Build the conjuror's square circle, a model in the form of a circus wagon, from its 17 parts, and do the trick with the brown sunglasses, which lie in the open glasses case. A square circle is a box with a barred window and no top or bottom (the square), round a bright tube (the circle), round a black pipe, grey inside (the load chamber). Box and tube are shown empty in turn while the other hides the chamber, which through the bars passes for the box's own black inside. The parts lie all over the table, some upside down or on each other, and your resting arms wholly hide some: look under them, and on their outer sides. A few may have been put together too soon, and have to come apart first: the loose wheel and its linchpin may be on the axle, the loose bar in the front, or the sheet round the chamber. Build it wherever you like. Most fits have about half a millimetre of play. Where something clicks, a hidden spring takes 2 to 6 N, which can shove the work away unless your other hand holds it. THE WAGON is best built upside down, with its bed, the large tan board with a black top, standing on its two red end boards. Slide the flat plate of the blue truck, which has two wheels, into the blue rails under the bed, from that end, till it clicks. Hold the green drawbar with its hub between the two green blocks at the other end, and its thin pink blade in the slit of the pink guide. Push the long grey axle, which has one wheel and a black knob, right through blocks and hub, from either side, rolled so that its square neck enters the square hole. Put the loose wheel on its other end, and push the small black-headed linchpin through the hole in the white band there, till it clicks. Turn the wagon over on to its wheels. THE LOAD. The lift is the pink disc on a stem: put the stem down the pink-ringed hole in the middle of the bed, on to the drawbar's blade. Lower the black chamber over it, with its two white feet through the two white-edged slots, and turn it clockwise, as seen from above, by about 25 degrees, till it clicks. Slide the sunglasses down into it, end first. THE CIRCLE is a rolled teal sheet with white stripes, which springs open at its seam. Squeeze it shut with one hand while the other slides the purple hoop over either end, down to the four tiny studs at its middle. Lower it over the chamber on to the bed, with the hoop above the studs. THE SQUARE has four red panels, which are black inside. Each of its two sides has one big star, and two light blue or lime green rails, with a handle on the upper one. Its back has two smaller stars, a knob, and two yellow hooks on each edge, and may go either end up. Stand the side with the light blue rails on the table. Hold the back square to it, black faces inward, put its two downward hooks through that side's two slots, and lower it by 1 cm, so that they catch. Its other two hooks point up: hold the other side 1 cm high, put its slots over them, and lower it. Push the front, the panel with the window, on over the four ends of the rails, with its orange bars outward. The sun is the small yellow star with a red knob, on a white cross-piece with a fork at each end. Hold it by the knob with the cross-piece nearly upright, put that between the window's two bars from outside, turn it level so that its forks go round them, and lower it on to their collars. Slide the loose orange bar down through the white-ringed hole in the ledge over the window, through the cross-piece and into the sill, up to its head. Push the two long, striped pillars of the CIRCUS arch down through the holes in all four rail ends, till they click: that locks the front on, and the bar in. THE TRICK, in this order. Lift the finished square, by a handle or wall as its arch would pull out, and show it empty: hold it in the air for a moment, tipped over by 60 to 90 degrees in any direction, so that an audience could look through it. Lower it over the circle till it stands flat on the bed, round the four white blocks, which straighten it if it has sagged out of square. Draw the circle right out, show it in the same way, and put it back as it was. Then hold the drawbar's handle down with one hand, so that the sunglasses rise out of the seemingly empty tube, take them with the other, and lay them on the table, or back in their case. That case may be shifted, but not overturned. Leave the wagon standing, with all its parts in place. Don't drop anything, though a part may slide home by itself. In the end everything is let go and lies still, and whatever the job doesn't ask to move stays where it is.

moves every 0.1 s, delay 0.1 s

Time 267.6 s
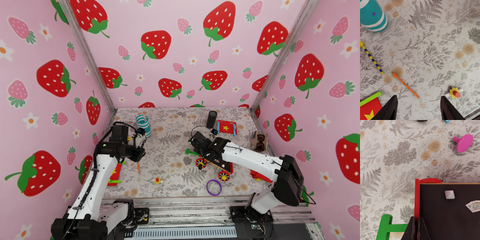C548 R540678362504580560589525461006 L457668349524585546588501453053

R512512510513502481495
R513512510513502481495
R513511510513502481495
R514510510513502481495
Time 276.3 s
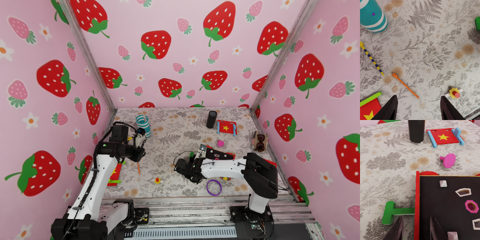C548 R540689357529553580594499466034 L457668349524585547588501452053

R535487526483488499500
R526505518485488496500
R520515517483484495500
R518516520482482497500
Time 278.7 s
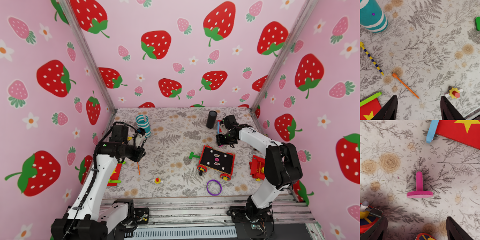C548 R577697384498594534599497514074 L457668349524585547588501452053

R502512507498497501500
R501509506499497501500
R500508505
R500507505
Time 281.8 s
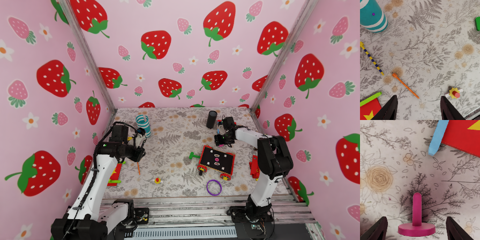C548 R577707391495593536598499517074 L457668349524585547588501452053

R501508493
R501505495
R500502498
hold
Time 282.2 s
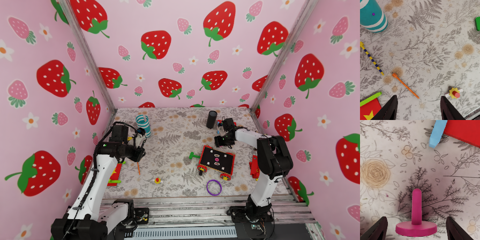C548 R577710389495594533598499517074 L457668349524585547588501452053

hold
hold
R500500500500500500460
R500500500500500500460
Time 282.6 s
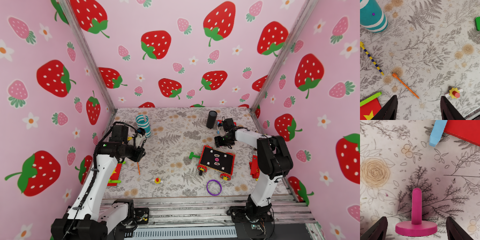C548 R577710389495594533598499517056 L457668349524585547588501452053

R500500500500500500460
R500500500500500500460
R500500500500500500460
R500500500500500500460
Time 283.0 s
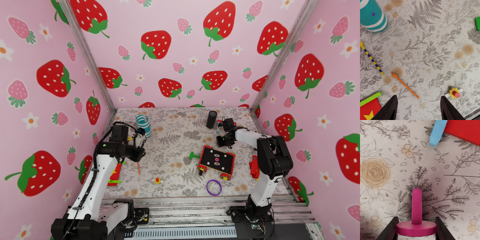C548 R577710389495594533598499517046 L457668349524585547588501452053

R500496500
R501492499
R501481499
R501470499
R500471500
R500473503
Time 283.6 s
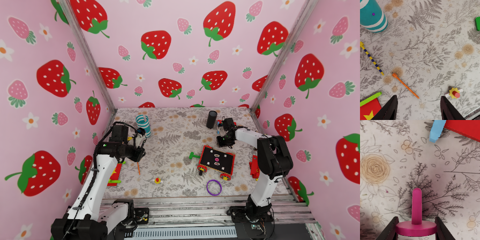C548 R578708388496595530598499517046 L457668349524585547588501452053

R500478503503500500490
R500481503503500500490
R499481505504500500490
R499480507505500501490
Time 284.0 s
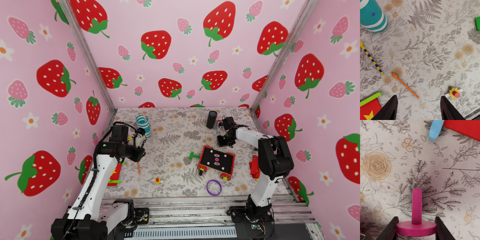C548 R578707387496596529598499517046 L457668349524585547588501452053

R499482507505500501490
R499488505503500500490
R500496502
hold
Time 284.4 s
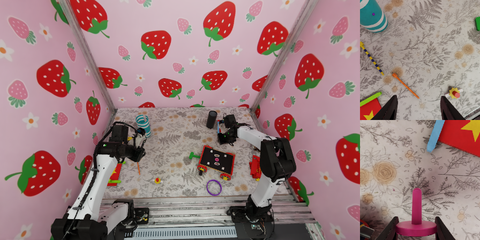C548 R577702390495594534598499517046 L457668349524585547588501452053

R500503498
R500503499
R500503499
R500502500
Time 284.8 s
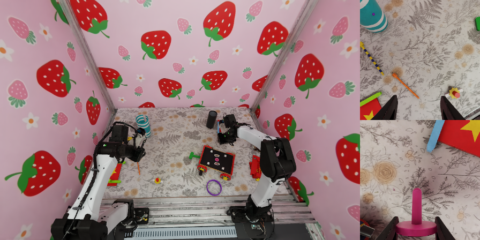C548 R577702389495594533598499517046 L457668349524585547588501452053

R500503500
R500502500
R500502500
R500502500
R500502500
R498497496499493495490
R496492491498487490490
R496488488497482486490
R494485487497478484490
R496483485497477483490
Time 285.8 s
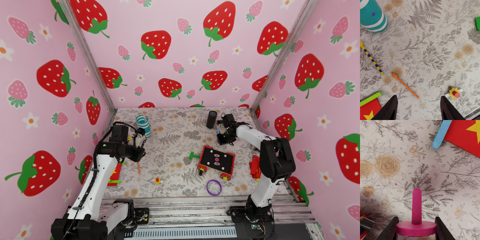C548 R576700387498595531596493528046 L457668349524585547588501452053

R498482484497476483490
R499481484497476483490
R499478484497476483490
R499477485498476483490
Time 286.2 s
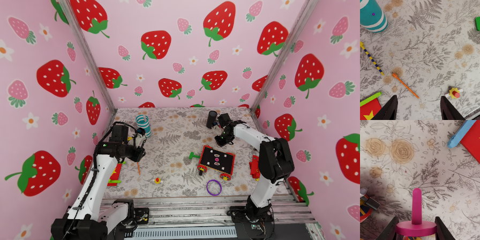C548 R574697383507596526583480551046 L457668349524585547588501452053

R499478484498476482490
R499479483497476482490
R500480484497477482490
R501480484497477482490
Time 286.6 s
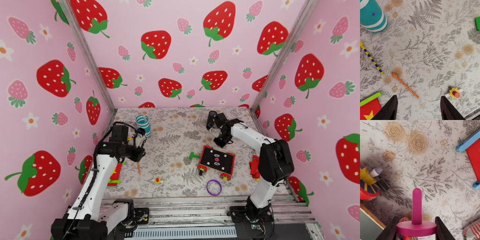C548 R572693380514596526568472568046 L457668349524585547588501452053

R501481484497477482490
R501481484498476482490
R501481484498476482490
R502482485498476482490
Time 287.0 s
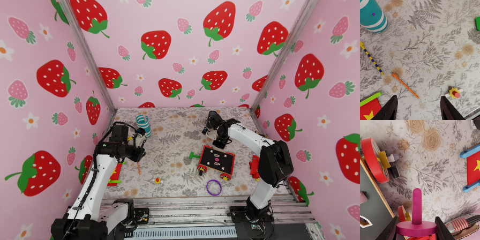C548 R570689375523593528543465583046 L457668349524585547588501452053

R502484485497477482490
R502486484497477482490
R502486484497477482490
R503487484497476481490
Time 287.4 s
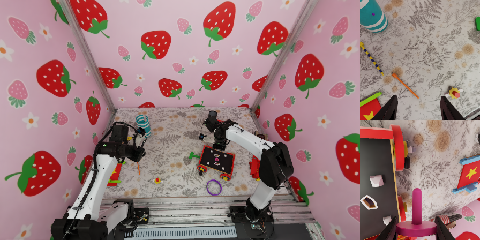C548 R568687372529591531521463590046 L457668349524585547588501452053

R504489483496476481490
R505492481496477480490
R506495480495477480490
R506495481495477480490
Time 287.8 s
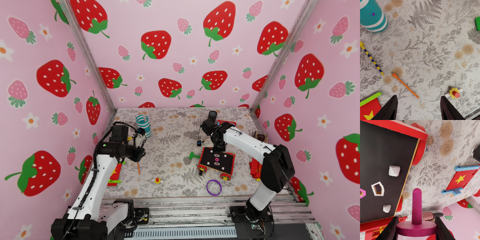C548 R566684369534587536495463593046 L457668349524585547588501452053

R506495482496477480490
R506495482496477479490
R505496482496476479490
R505496483496476479490
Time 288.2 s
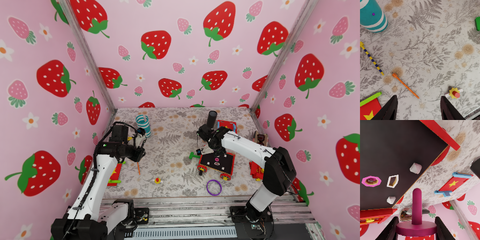C548 R565684365538583541469469590046 L457668349524585547588501452053

R506496484496477479490
R506496485497477480490
R505496486497477480490
R506496489498483484490
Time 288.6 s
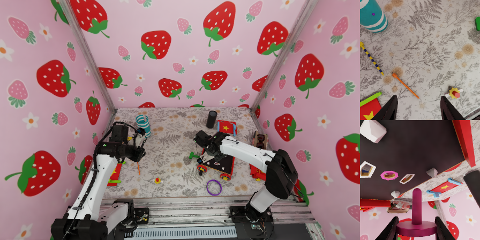C548 R564684360540578547445479581046 L457668349524585547588501452053

R505496491499484485490
R506496491499485485490
R506497490499485486490
R505496490499484485490
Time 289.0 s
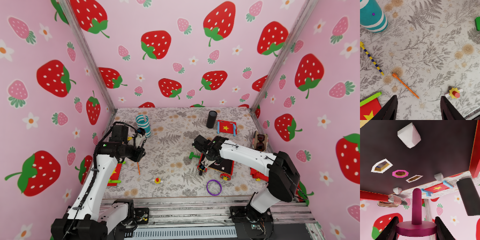C548 R563684358541575552432487572046 L457668349524585547588501452053

R505496490499484485490
R505497490498484485490
R507497493499488488490
R508497495500492491490
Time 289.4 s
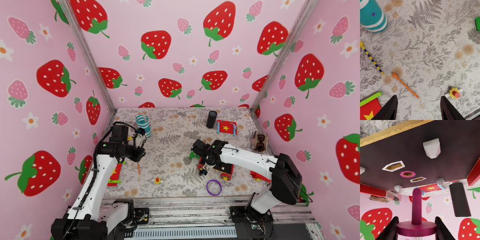C548 R562683356540572556421495561046 L457668349524585547588501452053

R508497497501496493490
R508497497501497493490
R508498496500498494490
R508498496500498494490
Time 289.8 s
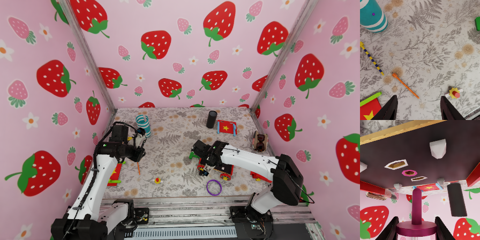C548 R562683356539571558419497558046 L457668349524585547588501452053

R507498496500498495490
R506498497500499496490
R504499498
R503500499
